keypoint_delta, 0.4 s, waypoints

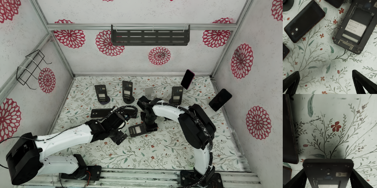R 17 830 413, -15 99 2, 30 7 -95, 70. L -147 785 370, 18 88 45, 67 23 -70, 93. Camera 867, -2 78 63, 100 2 0

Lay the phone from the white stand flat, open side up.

R505521494524508447498495523 L500501499497504490492502498
